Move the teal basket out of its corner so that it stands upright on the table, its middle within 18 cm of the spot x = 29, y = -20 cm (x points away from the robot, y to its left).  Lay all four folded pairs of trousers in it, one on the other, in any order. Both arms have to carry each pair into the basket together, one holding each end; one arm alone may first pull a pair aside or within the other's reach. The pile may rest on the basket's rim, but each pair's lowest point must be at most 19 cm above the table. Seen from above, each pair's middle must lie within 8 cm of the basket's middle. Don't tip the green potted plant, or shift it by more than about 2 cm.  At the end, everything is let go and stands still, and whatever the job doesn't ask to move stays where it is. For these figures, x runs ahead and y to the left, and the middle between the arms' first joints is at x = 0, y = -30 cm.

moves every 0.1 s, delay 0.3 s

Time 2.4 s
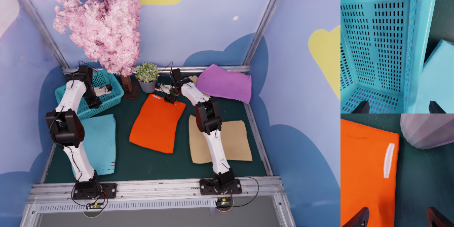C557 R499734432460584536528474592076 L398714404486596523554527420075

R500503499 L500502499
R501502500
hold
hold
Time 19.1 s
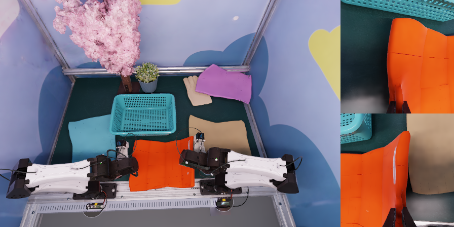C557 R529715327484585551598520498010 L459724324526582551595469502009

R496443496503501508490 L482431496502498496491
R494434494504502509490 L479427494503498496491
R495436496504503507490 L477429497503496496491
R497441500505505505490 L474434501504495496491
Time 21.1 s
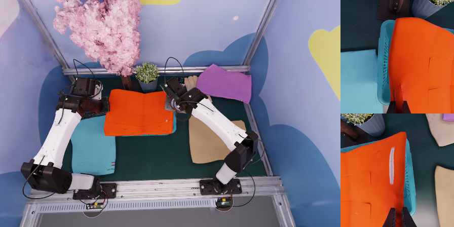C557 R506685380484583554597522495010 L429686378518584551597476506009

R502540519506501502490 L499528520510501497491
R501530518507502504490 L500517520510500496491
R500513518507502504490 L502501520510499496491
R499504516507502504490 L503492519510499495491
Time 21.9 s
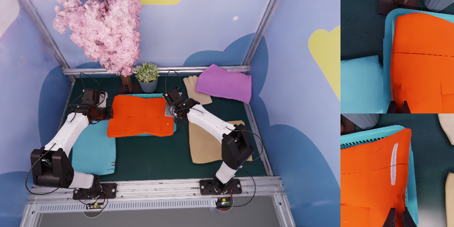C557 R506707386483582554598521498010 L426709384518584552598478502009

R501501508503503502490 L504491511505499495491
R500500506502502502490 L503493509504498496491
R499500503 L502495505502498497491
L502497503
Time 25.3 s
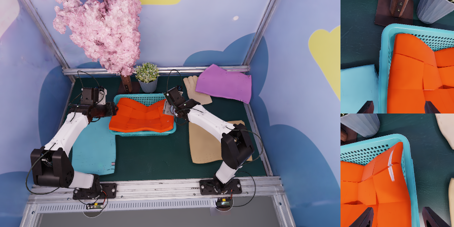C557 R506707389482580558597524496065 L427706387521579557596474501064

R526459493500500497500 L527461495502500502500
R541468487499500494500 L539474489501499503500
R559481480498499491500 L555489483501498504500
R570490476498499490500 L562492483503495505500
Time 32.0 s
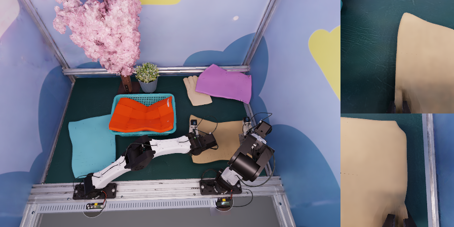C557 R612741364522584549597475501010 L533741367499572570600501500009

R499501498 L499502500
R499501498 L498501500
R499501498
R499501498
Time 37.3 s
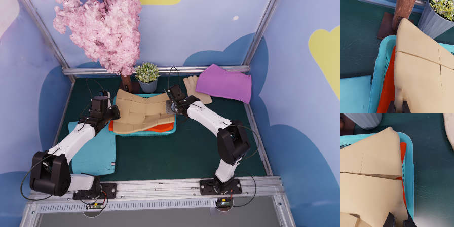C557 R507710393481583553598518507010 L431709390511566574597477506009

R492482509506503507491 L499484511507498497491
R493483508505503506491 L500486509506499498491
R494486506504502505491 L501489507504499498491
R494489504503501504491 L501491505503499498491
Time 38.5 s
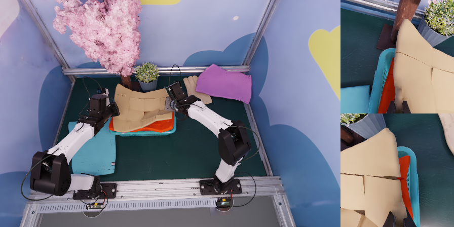C557 R505706396478578559597524505010 L431704394511560579596474506009

L500501499
L500501499
hold
L500501499
L500502499
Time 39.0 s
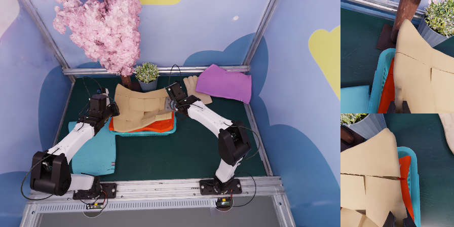C557 R504706396478577559597524505010 L431704394511560579596474506009

L500502498
L500502499
L500501499
L500501499
L500502499
hold
L500502499
hold
R501501500499500500540 L500501499500501501540
R501501500499500500540 L500501499500501501540
R501501500500500500540 L500501499500501501540
R504502501500500499517 L501501499500501500517
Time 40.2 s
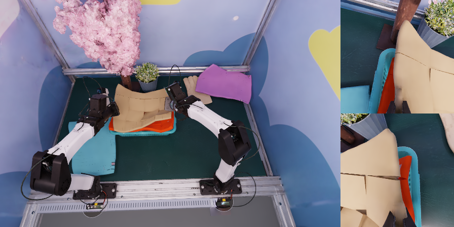C557 R504706396477577559597524505015 L430704394511560579596474507015

R505502501500500499511 L501501499500501500511
R505502501 L501501499
R504502501 L501501499
R503502500 L501501499
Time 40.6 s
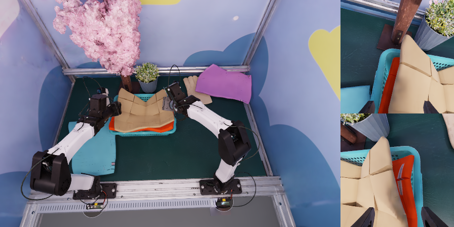C557 R503705395476577559597525506063 L430704394510560579596474507063

R503502500 L501501499
R503502500 L501501499
R503503500 L501502498
R503491500 L501490498
R503479500 L500479498
R507469503499502500500 L495469499499502501500
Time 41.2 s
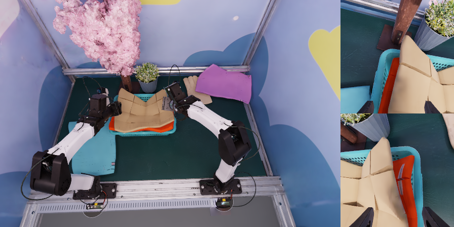C557 R503705395476577559597525506064 L430704394511560580596474507064

R511461507500503501500 L490460501
R521471511498512505500 L486470499499510503500
R528485511495519508500 L486484496496518506500
R540500517493529512500 L484498494493529510500
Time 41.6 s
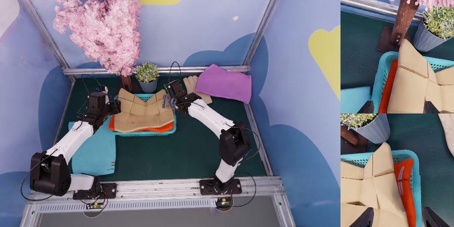C557 R504699397476577560597525506064 L430699395511560580596474506064

R549507524492536516500 L485502495493538513500
R556510531493541519500 L483508496492544514500
R558514535493543520500 L483514494491549514500
R556518537492544521500 L484516491491551514500
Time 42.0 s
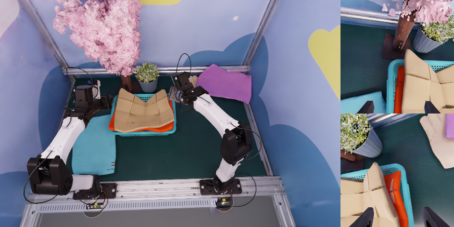C557 R514694402482576562594533487064 L421692396517561577598481494064

R555519537492544521500 L485516488492553513500
R554520536493544522500 L488516485492553512500
R553520533493544522500 L488517482491552511500
R547523528492541521500 L491518479490550510500
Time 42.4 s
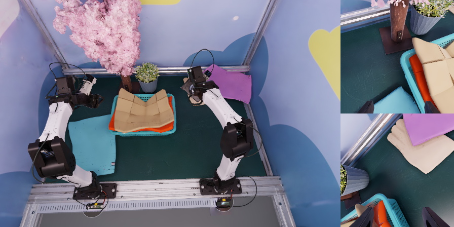C557 R533696413494578563572547449064 L409694399534571562590494457064

R542525525492539520500 L492518476490547510500
R533527518492532517500 L496517474491541508500
R528527514492527514500 L496516474492535507500
R531534515493522511500 L489525476492525505500
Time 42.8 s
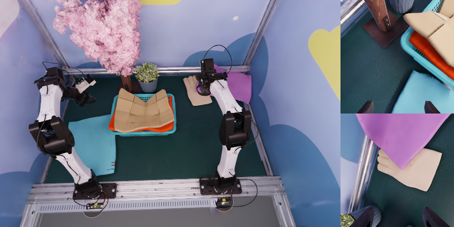C557 R549699424504579561539555426064 L401698401543579543566505425064

R537540519493519510500 L481535480492516502500
R544553523493518509500 L479553483490511500500
R546562526494519509500 L480567486488508499500
R537562523495516509500 L488570489489507498500
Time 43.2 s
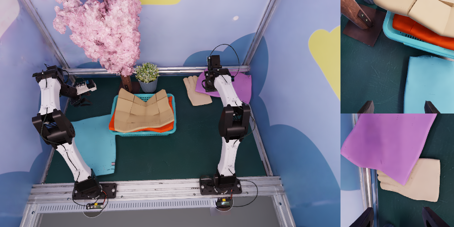C557 R561704432509583555505555417064 L397703399546585525533510406064

R528558520497514508500 L492565492492506499500
R514546515499509506500 L496549493495504499500
R506538512500506504500 L498537495497502499500
R501526508500503502500 L499523495497501498500
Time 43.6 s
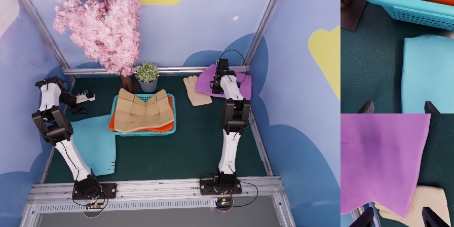C557 R576721439512587548486549414064 L390722397547587514525502403064

R500523503498502501500 L501515494496500497500
R500523499496502501500 L502510492494500497500
R500524497495502501500 L504509490493500496500
R499525496495502502500 L504508489493500496500
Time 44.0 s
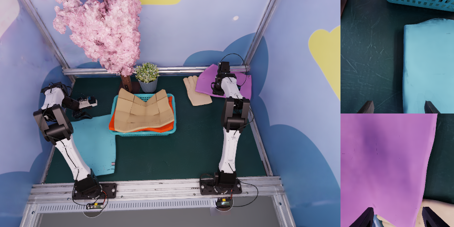C557 R579727443512586550481551416064 L389731397545588514522504403064

R499525496495502502500 L504507489493499496500
R499523495495502501500 L504505489493499496500
R500514496496501501500 L504502491495499497500
R500504498 L504500493496500498500
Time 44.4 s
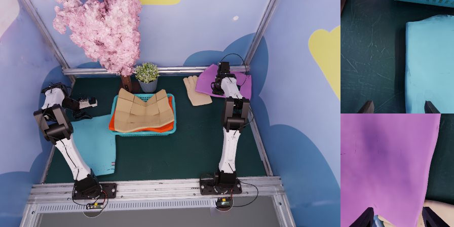C557 R579728443512586550480551416064 L388733398546588514522504403064

L503499497
R500497500 L502499498
R500497500
R500496501 L500499502
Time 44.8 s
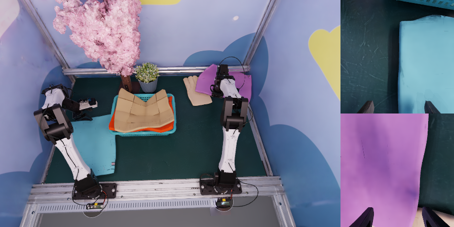C557 R579733442512588546479548415064 L389734395547587510522500402064

R500496501 L500499502
R500496502 L500499503
R500497502 L500499502
R500497502 L500499502
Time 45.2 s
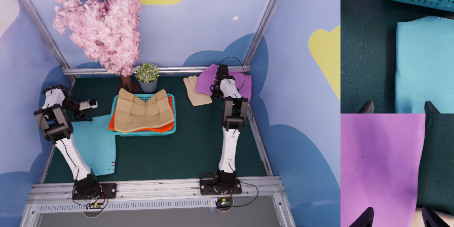C557 R579734442512588545479547414064 L389734395548587509522498403064

hold
hold
hold
hold
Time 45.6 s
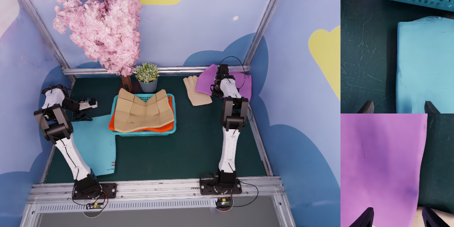C557 R579733442512588546479547414064 L389733395548587509522498403064

hold
R501510499500499500494 L495510498501497500494
R501521497500499500494 L489519495501494500494
R502528497500498500488 L490526494500494500488
R502531495499498500488 L490525498501495500488
R503520498501498499488 L493515503503497501488
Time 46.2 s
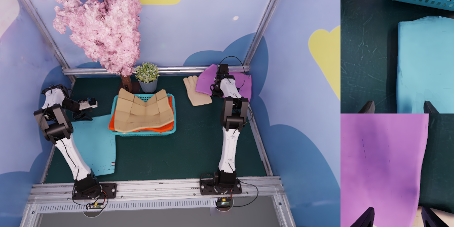C557 R579733442512588546479548415061 L389735395548587509523498403061

R503513500501498499488 L497510503502498500488
R502509500501498499488 L498507501501498500488
R502506500500498499488 L498505501501498500488
R502507498499499499488 L499505500500498500488
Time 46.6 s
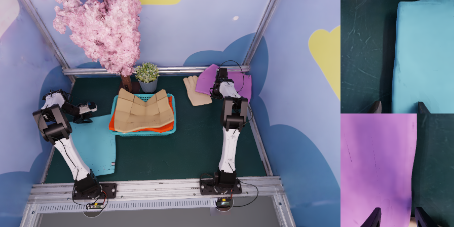C557 R579739441511588546479547415043 L387741393547587511526498403043

R502507497499499499488 L499505499500498499488
R503506499500499499488 L499503499500499499488
R503504500500499499488 L498502500501499500488
R503502501501500499490 L498502501501500501490
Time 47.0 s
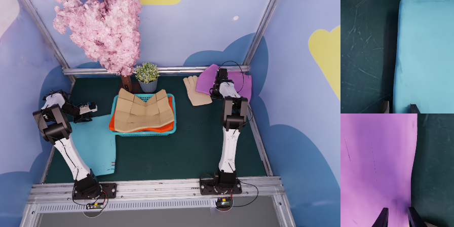C557 R578740441511588546479548415025 L387741393547587512526498404025

R502501502501500499491 L499502500500500501492
R501499503501500499492 L499501498499500501494
R500498503501500499493 L499501498499500501495
R500497503501500499494 L499501498499500501495
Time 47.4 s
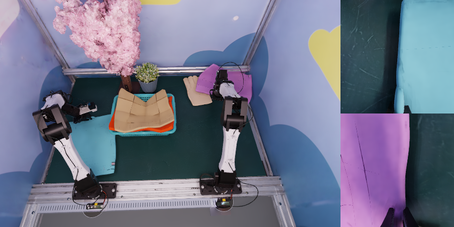C557 R579742440511588545480547414013 L387742394548587513528499404010

R500497503502499499495 L499501499499500501504
R500497503502499499495 L499501498
R499497503501499500504 L499501498
R499497503
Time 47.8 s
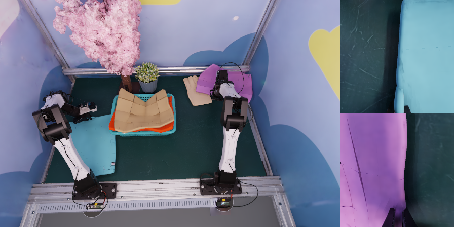C557 R579742440511589545480546414011 L387742394548587513528499404009

R499497503
R499497503
R499497503
R499497503
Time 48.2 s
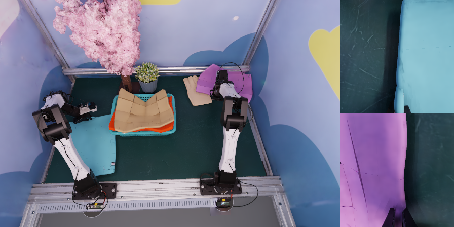C557 R579742440511589545480547414011 L387742394548587513528499404009

R499497503
R499497503
R499497503
R499497502
R499497502
R499497502
R499497502
R499497502
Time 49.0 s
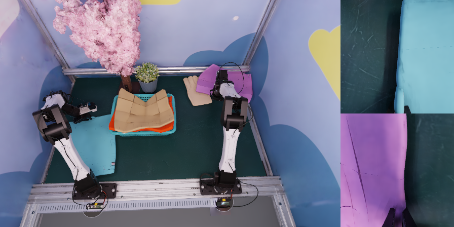C557 R579742440511589545480546414011 L387742394548587513528499404009

R499497502
R499497502
R499497502
R500498502
R500498502
R499498502
R500488505502498503490 L500490499500500500490
R501478507503497506490 L499480499
R500460506505493511490 L491476499502495501491
R498446504506490515490 L484473501504489501491
R493445492507490515490 L473474501509481502491
R490443481507490513490 L466477502512475503491
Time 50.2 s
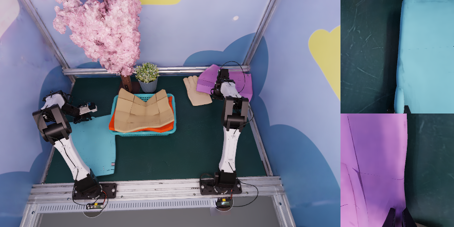C557 R580739441508589545479546413011 L386742393548587511528497404009

R487451461506492508490 L462480501515471504491
R482460445505494506490 L460481503518470506491
R480476433500497506490 L461481499519470507491
R483487429496499505490 L462480492518470507491
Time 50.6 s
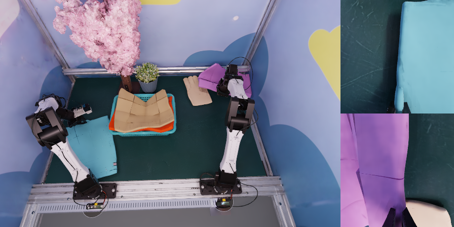C557 R582729439495587548478546414011 L379740386542589518544497410009

R490495428491501505490 L464481483517470508491
R493499425488501505490 L465481476516470509491
R497500422485501505490 L473482467512471507491
R497502416482501505490 L478482461509472504491
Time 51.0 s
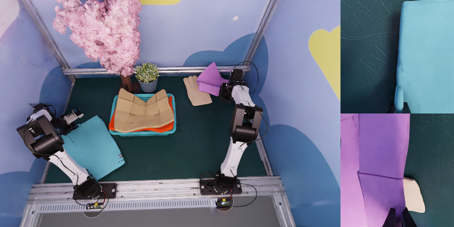C557 R577720421488586550482548414010 L369739378526589537569510428009

R495504412479499505490 L489483458507474501491
R492507408477498506490 L499484456506475499491
R490511406476496503490 L510485460506479498491
R488515404475495500490 L517486465505482498491
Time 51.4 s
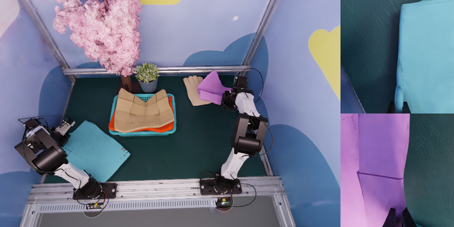C557 R577718404486588544482542411010 L363738361506588547587518454009

R485522405474493497490 L518487476505487498491
R485527406474492494490 L518488484505490497491
R484532407473489491490 L511489495506494498491
R482533407473487489490 L505490502506497498491
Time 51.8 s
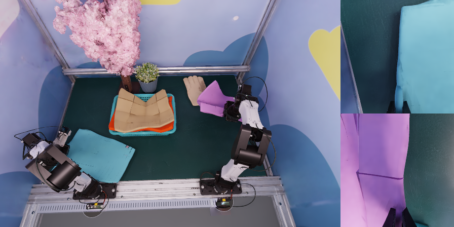C557 R576718384484593532489531405010 L367737345495588547596518478009

R478532410474482488490 L501491508506500499491
R476531411475480487490 L499490510506501499491
R477529417476479489490 L499489511506502500491
R479526422477480491490 L499489511506502500491
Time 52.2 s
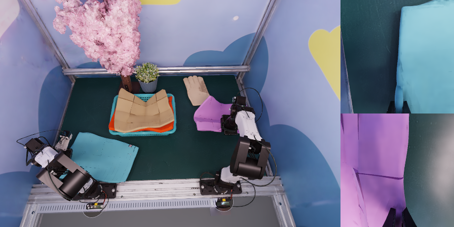C557 R573725364490598517504518402010 L371736340492589546598516485009

R485521433479484493490 L498489511506502500491
R489518440481488494490 L498489511506502500491
R496512449483494495490 L498490510506501501491
R502509456484499495490 L497492508505501501491
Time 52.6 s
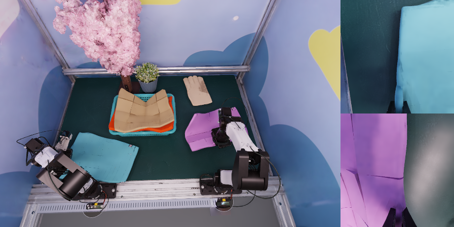C557 R564732349498600506530507405010 L371736340493589546598515486009

R506507460485502495490 L497494506503501501491
R507507461485502495490 L496495505502500502491
R507507461485502496490 L496497503
R507507461485502496490 L497499501
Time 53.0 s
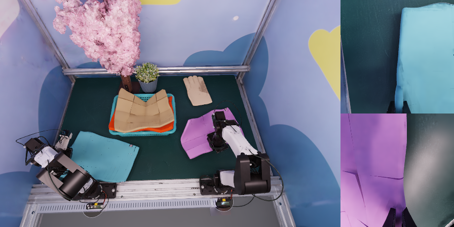C557 R561734345499600504540504408010 L372735341495587548598514485009

R506505463486502496490 L496499501
R505503468487502497490 L497499500
R504501475490502497490 L497499500
R503500481492503498490 L498500500
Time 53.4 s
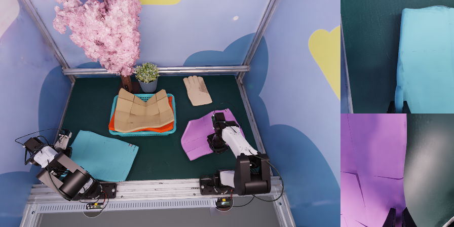C557 R561735343500600502540502408010 L371734342495587549598514485009

R502500486494502499490
R501500491496502500490
R500500495 L499501498
R500500498 L500501498
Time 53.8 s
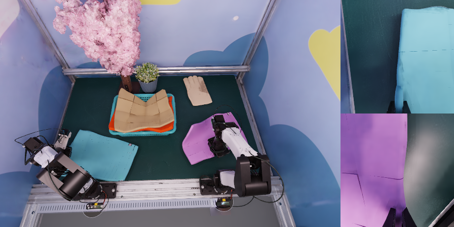C557 R563736337503600494539493408010 L371734342494586550598515485009

hold
hold
L500502499
hold
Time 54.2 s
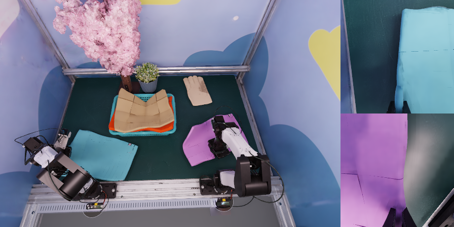C557 R563736335504600491538490408010 L370734342493586550598516486009

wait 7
R499500501500499500540
R499500501500499500540
R499500501500499500540
R500500501500500500517
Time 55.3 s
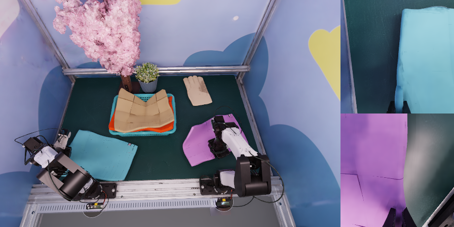C557 R563736335504600491538490408015 L370734342493586550598516486009

R500500501500500500510
hold
hold
hold
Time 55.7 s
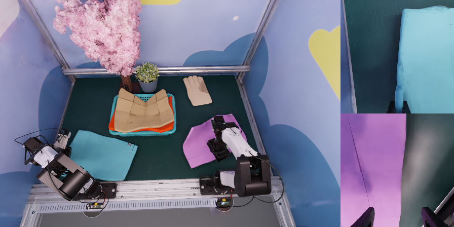C557 R563736335504600491538490408063 L370734342493586550598516486009

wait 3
R500488501
R500476501
R494458502
R489447501
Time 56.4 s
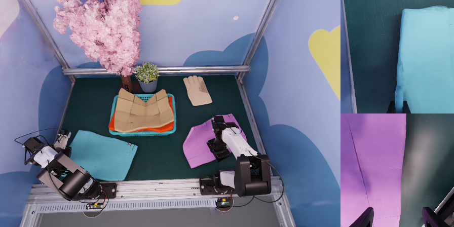C557 R563736335504599490538490408064 L370734342493586550598516486009

R474452496504494500500
R462463490506490499500
R443479487508485498500
R433487491512485497500
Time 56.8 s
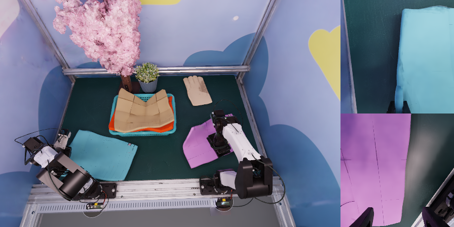C557 R560724338504600494540493409064 L370734342493586550598516486009

R425492499516486497500
R422494506519489498500
R419494512522489500500
R416493514523488501500
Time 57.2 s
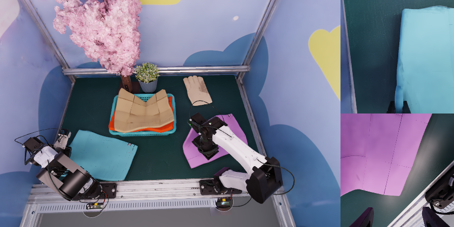C557 R541718332505600502563498422064 L370734342493586550598516486009

R414491515524486503500
R412490515524485503500
R412491514524483503500
R412493513524480502500
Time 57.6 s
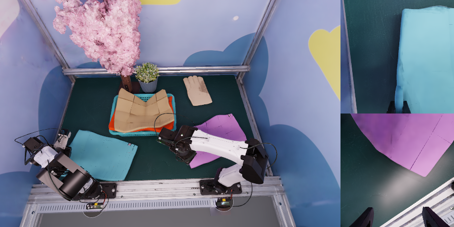C557 R515718330506598518579506438064 L370734342493586550598516486009

R413499511522481502500
R413503511520482502500
R419511510517486502500
R425517509515488502500
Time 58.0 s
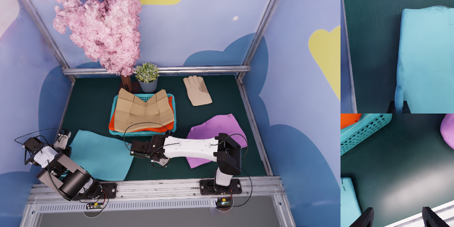C557 R491718330501594534588516455064 L370734342493586550598516486009

R441521507512491501500
R452522506510493501500
R468520506508495502500
R479519506507497502500
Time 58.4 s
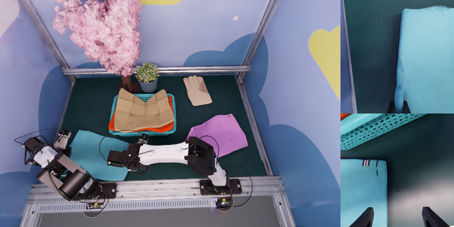C557 R463725330493588547594521474064 L370734342493586550598516486009

R486510505506498503500
R491505504505498502500
R494502503505498501500
R497502502504498500500
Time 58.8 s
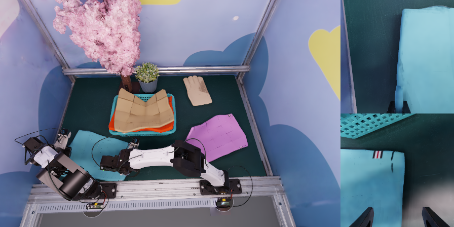C557 R454733330492586550595522478064 L370734342493586550598516486009

R498503502504498499500
R499503502504499499500
R499502502504499499500
R499502501
